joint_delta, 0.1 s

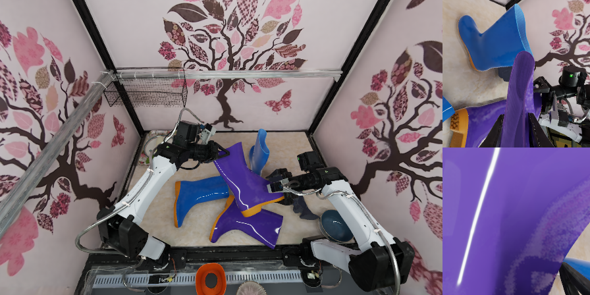R joints 8 66 59 -62 -42 -92, 217 -160 201, 17 69 -70, 91 16 38, 95. L joints -25 86 86 -40 43 -35, 313 39 317, 24 -85 -47, -31 -53 79, 28. Camera -123 60 882, 64 -1 -77, -2 -100 0

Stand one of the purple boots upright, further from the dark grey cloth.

R494503503495531504499 L500500500501499500472
